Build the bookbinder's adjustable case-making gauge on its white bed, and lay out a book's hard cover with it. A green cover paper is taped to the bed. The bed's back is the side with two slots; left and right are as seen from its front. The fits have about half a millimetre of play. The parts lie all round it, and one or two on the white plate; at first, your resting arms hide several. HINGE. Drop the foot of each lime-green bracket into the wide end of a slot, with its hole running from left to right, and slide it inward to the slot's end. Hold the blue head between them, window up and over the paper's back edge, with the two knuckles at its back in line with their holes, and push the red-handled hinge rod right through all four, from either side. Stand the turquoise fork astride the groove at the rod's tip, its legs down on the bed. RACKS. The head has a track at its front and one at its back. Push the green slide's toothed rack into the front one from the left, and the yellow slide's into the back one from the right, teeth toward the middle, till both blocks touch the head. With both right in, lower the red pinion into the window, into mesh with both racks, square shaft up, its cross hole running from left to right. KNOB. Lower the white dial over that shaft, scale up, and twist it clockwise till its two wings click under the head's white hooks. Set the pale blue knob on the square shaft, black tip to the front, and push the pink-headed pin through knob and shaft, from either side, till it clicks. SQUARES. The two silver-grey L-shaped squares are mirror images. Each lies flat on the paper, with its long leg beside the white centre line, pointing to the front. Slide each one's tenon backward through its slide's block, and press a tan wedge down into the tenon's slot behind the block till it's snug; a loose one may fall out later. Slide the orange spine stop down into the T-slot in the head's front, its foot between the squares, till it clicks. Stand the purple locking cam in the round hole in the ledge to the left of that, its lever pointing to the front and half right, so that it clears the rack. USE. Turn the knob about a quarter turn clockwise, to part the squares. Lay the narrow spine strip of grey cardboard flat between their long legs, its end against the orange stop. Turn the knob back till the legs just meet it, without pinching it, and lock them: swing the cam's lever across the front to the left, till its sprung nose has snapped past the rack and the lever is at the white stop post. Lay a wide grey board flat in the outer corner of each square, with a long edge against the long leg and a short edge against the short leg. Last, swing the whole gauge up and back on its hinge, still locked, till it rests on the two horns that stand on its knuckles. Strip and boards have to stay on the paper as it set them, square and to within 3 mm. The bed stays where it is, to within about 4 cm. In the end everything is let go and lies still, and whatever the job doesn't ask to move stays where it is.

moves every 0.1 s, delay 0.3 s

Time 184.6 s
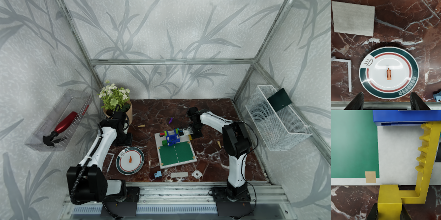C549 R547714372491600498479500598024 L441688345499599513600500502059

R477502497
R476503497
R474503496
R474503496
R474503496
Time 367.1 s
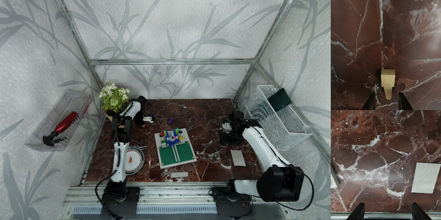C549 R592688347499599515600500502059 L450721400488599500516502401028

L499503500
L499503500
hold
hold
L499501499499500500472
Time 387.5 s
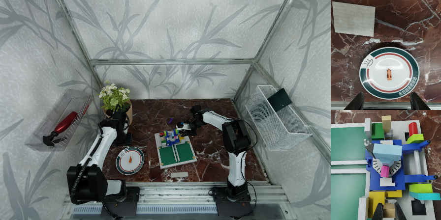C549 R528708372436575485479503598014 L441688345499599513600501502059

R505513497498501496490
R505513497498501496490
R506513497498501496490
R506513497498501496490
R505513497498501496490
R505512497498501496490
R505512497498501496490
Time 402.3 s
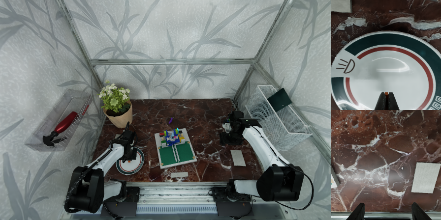C549 R592688347499599514600500502059 L444713336490598517599511494004

R500500499500502500500 L515481506488536531497
R500500499500503500500 L515481507489537531497
R485497503500503501500 L514481508489537531497
R469493506501502502500 L514481508489537531497
R446487513502497503500 L514481509489537532497
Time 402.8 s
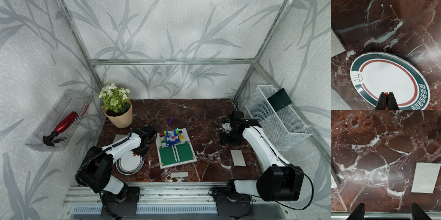C549 R592688347499599514600500501059 L458706342465592516573538443004

R433480519504494505500 L515480509489538532497
R426476523505492506474 L515480509488539533497
R425477522505491506474 L516480510488539533497
R425478521505490506485 L517480511489539533497
R424478519505489507500 L518480511489539534497
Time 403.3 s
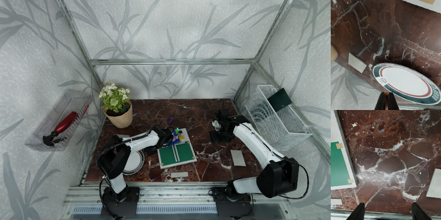C549 R574685351495599515599503510054 L467703346448581526529545416004

R425478518504488507500 L520480512489540534497
R425478518504487507500 L522479513489540534497
R425479517503488506500 L524479513489540534497
R426480515502489505500 L527479514489540535497
R423481512503491506500 L530480514490540535497
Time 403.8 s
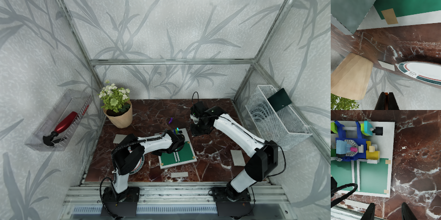C549 R540677360485597520595509531034 L479699351440565546466532411004

R421482510504492507500 L532482514490539534497
R434492494504495506500 L532483513492534529497
R448501480503497505500 L531483512494530525497
R472508472500499502500 L526486509497522518497
R483507477500499501500 L520488506499516513497
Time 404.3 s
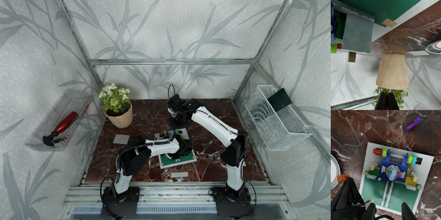C549 R511672367475594523589513544034 L489696354446554564426505433004

R493500490 L514490504500509509497
R496491499503502503500 L509491503501506506497
R497487502504502504500 L505493502501504505497
R497486502504501503500 L503494501501503505497
R497486502504501503500 L502494500502502504497
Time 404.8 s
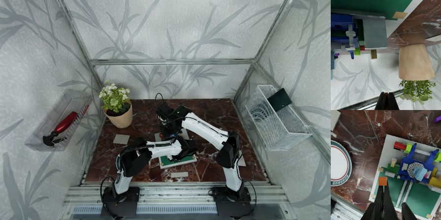C549 R501678357475595518587514548034 L497693357453550573413490451004

R498486502504501503500 L502494500502502504497
R497487501504500503500 L501495500502501504497
R497487501504500503500 L500496499501501503497
R498490501503500503500 L499498499
R499494501 L498499499
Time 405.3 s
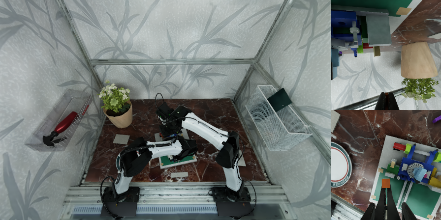C549 R501677358475595519587514547034 L498692357454549574413489453004

hold
R500502501
R500503500
R500503500
R500503500
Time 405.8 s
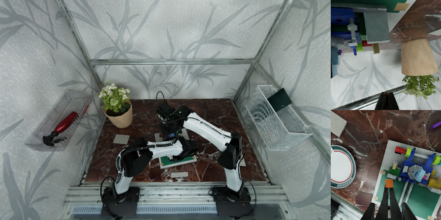C549 R500673358472593522587515548034 L498691357453547575412487454004

R500503500
R501503500
R501503500
R501503500
R501503500
R497508503
R493513507500500501500
R492521509
R491530510
R493531508
R493529507498499499500
R495525505497499498500
R497523504497500498500
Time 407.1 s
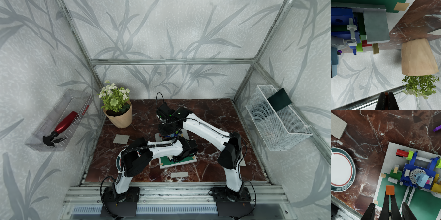C549 R498678359470593523586516548034 L498691357453547575412487454004

R499519502497500498500
R500516502497500498500
R499513502497500498500
R499512502497499498500
R500512502497500498500
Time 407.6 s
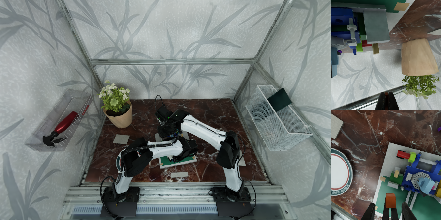C549 R497682360471593523586515548034 L498691357453547575412487453004

R500510502
R500507501
R500503501
hold
R500498500
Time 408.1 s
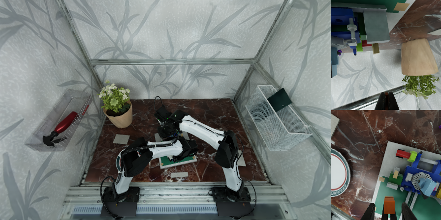C549 R498685360473594521587514547034 L498691357453547575412487453004

hold
hold
hold
hold
hold
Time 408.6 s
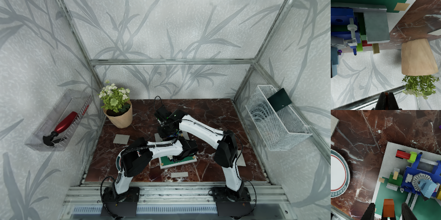C549 R497685361472594521587515547034 L498691357453547575412487453004

hold
R500500500501499500466
R500500500501499500466
R500500500501499500486
R500500500500500500488
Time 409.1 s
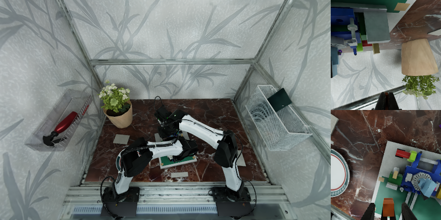C549 R497685361473594521587515547014 L498691357453547575412487453004

R500500500500500500488
R500500500500500500488
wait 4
L499500500499500500515
L499500499499500500516
L501498496499501501513
L505493492500503501500
L509488486500506500500
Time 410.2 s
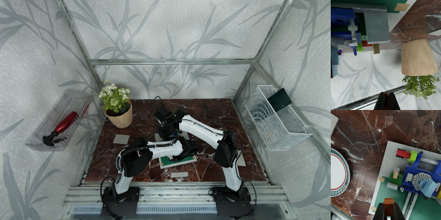C549 R497685360472594521587515547012 L498692357453548574412487453012

L513484480501508499500
R501500500 L493484472501509498500
R502501501501501499490 L472486466501508498500
R507486506507506500490 L444491469501503500500
R512471510513510501490 L434494477501499499500
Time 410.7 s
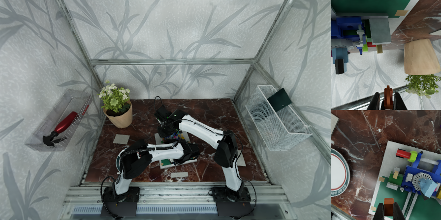C549 R497685360472594521587515547012 L501690351459548578409487460018

R528471512523518505490 L427498487501493499500
R541470513531524509490 L423500494501487499500
R539498507532525508490 L427500499500479494500
R521520508531524508490 L432502500500473491500
R504536507522516505490 L454503499501469481500
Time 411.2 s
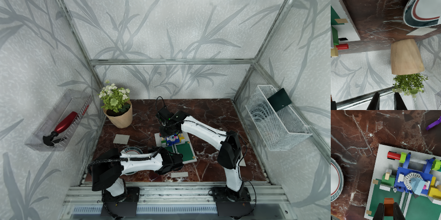C549 R507685361478592534592508538012 L472688340457548576410485458018

R499539504514510502490 L471504497501467475500
R496523510509506503490 L486503496503467470500
R495518511507504503490 L493500498505466468500
R497516508504503502490 L496498498506465468500
R500515506503503500490 L496498498506464469500
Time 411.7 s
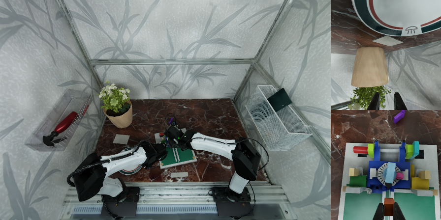C549 R515699359486583554597501524012 L452690340442559556433503426018

R502510504503503500490 L497498498507463470540
R502505503503503500490 L497498498507462471540
R503502503503502500490 L498498499508461471523
R502500503503502500490 L499497500508461472500
R502500503502502499490 L500497500508461472500
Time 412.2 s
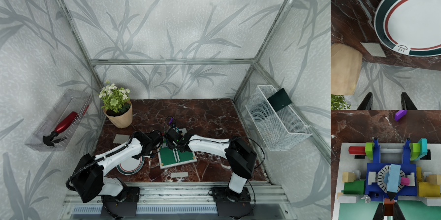C549 R514704359485582555597501524012 L449690340446577535478528406057

R503501503502502499490 L501496501509461473500
R503501503502502499490 L502495502509460473500
R502501502502502499490 L502495503509459474500
R502501502 L502494505509459474500
L501494505509459475500
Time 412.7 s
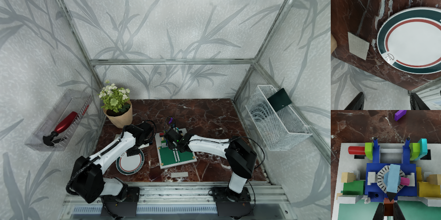C549 R514704360485582556597501524012 L446690340459589518535534413058

L501493506509459475500
L501492508510459475500
L501492509510459476500
L500491510510460477500
L498492511510463479500
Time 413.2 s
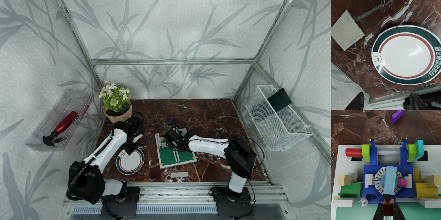C549 R515704360487581557597500522012 L443690339476597509578525443058

L495492513510465481500
L493493512509473486500
L492495510507481491500
L496496509505490495500
L499497508504495497500
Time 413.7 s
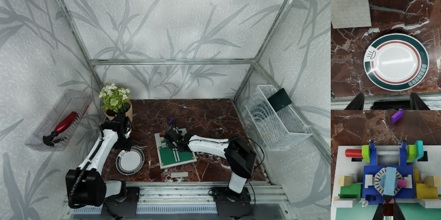C549 R515704361487581557598500522012 L440689339494599509599507489058

L501497508504498498500
L500497508504498498500
L500497508504499499500
L500497508504499499500
L500498507504499499500
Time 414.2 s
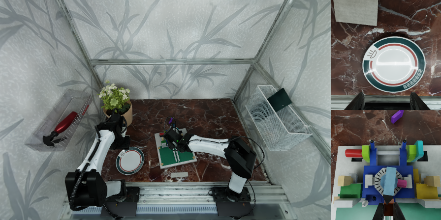C549 R515704361487581557598500522012 L438689339498599510600502501058

L500498506503499500500
L499498504
L500499502
hold
hold
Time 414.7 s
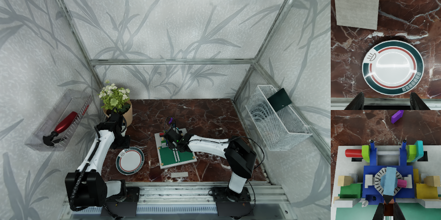C549 R515704361487581557598500522012 L438689341499599513600501503058

hold
R500500499
R499500498
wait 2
R500503499
R501505499499500499490
R501507499
R501508499498500498490
R501509499
R501509499
R501506499
R500504500
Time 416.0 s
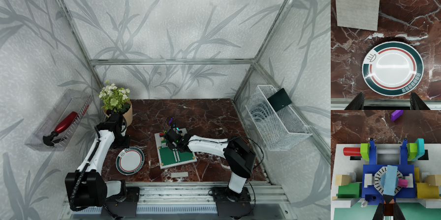C549 R515706360488582556598499522012 L438688341499599513600501503058

R501503500
R501503500
R501503500
R501503500
R500502500
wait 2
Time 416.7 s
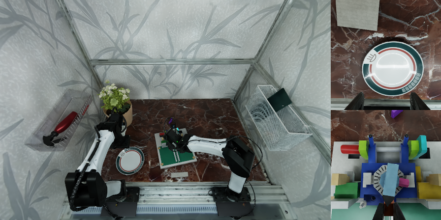C549 R515707360488582556597499522012 L438688341499599513600501503058

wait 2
R497499502503500502490
R494498504505500504490
R495502503506500505490
R496503502507500505490
R499504499505500503490
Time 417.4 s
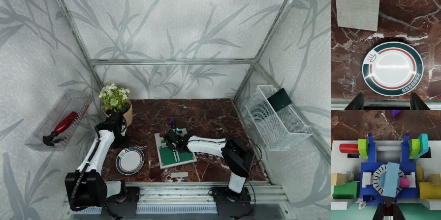C549 R515708360488582556597500522012 L438688342499599514600501503058

R501505497502500500490
R502504497
R502505496499499499490
R502505496
R502505496
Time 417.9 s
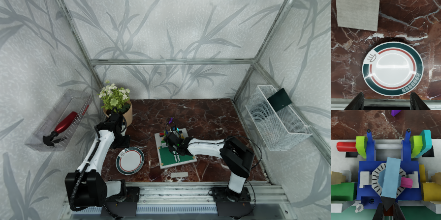C549 R515710360486579559598501522012 L438688342499599514600501503058

R502505497
R502505496
R502504496
R502504497
R502504496
R502505496
R502504497
R502504496
R502504497
R502504497
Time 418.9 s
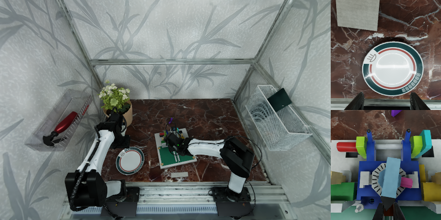C549 R515710360486579560598501522012 L438688341499599513600501503058

R502504497
R501503498499500499514
R501501499500500500511
R501501499500500500509
R497496501
R495494503
R495494503
R495494503
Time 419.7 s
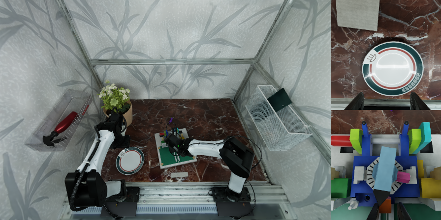C549 R517712359487580559598499522023 L438688341499599513600501503058

R495494503
R495494503
R495494503
R495494503
R495494503
R495494503
R495494503
R496495502
R498497501
R499498501
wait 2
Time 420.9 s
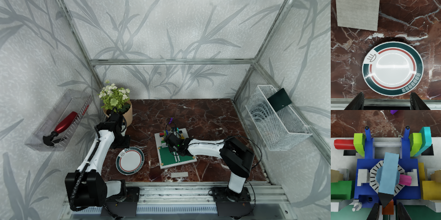C549 R516711359487579559598500522023 L438688341499599513600501503059

hold
R501497498499500499500 L512500517505501498500
R503495496 L524501534510501497500
R505490492498500498500 L542502554516506496500
R508487489498500497500 L554505567519509494500
R511480484496500496500 L561505572522512494477
R512474481495499497500 L563503574524514493477
R533471478491500496500 L564501574526515492487
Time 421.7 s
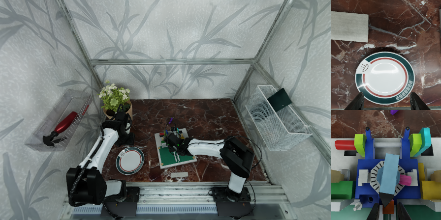C549 R516711359487580559598500522023 L446689349501598520600499497059

R554473475486500496500 L565499574527516492500
R572480476482501495500 L566499572528518491500
R585491476479502493500 L567498571528519492500
R588502473477501491537 L567498569527519492500
R585505469475499491537 L568497568526519492500
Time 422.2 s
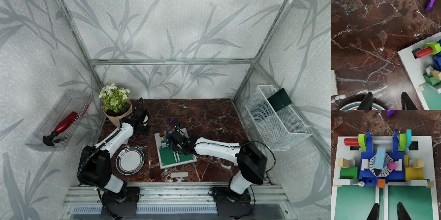C549 R523698354486583554598502522023 L470693371514590541597496477037

R583503469475498492521 L568499566525518492500
R580500470475497494500 L567501564523517492500
R577499470476497495500 L560509558520515493500
R574496472477497496500 L554516553517513494500
R566492477482497498500 L537520537511509496500
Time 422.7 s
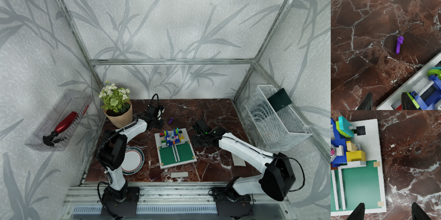C549 R559692352494593536599502510059 L495698396531576557589498454037

R560489482486497499500 L524522524507506497500
R546492485490499500500 L514513513504504498500
R534493488493501501500 L510506509504503498500
R517497489495499501500 L509501507504503498500
R506500490495497502500 L508501506504503498500
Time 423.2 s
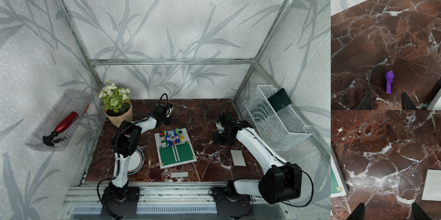C549 R588689349501598519600499501059 L507707408538570560585500447037

R500501490495497502500 L508502505503503498500
R499501490495497502500 L508502505503503498500
R499501491496498502500 L508502505503503498500
R499502491496498502500 L508502505503503498500
R499502492496499501500 L507503504503502499500
